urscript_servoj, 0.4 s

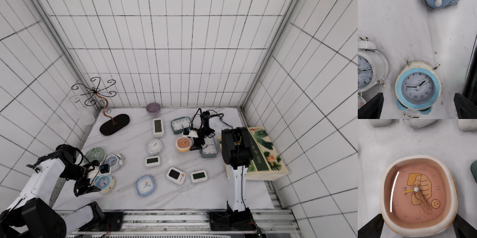R joints 9 128 95 -57 -39 -85, 399 -132 37, -10 61 -79, 99 9 -5, 90. L joints 28 70 47 -73 19 107, 160 327 93, 6 -34 -94, -98 -20 1, 91. Camera -54 -59 800, 65 0 -76, 0 -100 0
servoj([0.1612, 2.2297, 1.6550, -0.9880, -0.6738, -1.4749]) # right
rq_move(6) # right
servoj([0.4835, 1.2183, 0.8122, -1.2741, 0.3315, 1.8620]) # left
rq_move(4) # left

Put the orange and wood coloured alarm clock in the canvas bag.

servoj([0.1667, 1.9380, 1.2876, -0.5271, -0.6087, -0.9507]) # right
rq_move(18) # right
rq_move(0) # left
